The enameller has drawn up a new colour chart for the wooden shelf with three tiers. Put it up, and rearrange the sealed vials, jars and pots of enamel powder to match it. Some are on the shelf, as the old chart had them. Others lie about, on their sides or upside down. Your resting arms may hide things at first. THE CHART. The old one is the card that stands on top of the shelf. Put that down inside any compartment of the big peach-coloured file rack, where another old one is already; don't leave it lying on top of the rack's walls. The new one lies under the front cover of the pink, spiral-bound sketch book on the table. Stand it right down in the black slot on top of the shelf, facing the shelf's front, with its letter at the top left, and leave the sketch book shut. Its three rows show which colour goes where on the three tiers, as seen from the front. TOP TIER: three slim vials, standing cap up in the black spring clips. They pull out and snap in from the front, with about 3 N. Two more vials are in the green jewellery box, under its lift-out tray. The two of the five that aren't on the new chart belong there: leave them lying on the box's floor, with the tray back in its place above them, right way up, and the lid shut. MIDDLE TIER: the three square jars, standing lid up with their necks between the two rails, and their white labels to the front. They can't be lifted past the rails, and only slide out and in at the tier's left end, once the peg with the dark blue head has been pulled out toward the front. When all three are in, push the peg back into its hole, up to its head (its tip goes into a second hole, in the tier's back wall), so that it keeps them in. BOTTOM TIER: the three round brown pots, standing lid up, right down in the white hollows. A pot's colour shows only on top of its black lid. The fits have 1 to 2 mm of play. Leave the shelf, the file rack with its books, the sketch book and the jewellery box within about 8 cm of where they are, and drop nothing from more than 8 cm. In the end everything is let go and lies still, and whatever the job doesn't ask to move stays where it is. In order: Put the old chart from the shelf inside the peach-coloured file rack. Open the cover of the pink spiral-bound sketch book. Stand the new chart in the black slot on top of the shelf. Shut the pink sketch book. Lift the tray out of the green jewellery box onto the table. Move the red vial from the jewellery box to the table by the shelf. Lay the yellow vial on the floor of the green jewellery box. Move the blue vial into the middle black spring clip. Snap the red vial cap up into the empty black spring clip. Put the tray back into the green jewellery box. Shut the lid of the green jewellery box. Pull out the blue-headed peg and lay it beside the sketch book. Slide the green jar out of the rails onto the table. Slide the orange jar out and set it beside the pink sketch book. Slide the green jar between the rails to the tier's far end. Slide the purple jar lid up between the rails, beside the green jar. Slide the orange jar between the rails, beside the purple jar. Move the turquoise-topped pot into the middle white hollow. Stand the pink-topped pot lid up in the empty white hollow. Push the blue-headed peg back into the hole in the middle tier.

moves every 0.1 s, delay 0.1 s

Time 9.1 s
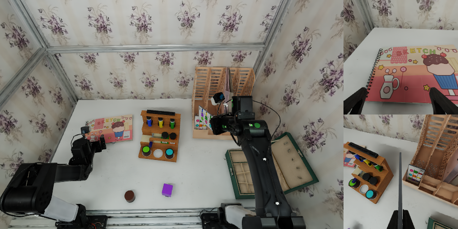C549 R545643365474571566594505533004 L395692383483534593599505516090

R572504503509510494497
R572508508510506494497
R574510517511506494497
R575510525510507494497
